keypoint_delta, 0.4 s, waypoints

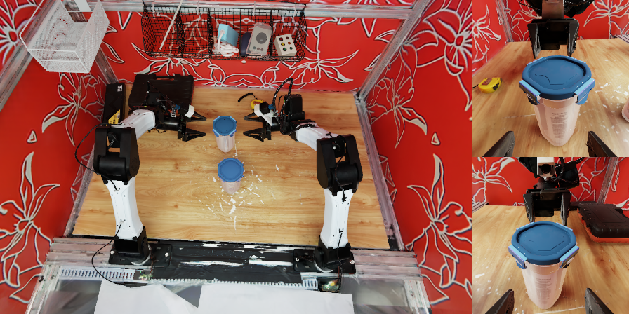R 47 773 557, -98 18 5, 4 -3 100, 65. L -120 783 559, 98 21 2, 1 5 -100, 64. Camera 908, 1 88 48, 100 -1 0

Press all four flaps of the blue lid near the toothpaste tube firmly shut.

R480514499501495496497501487 L519508497500489497503497488
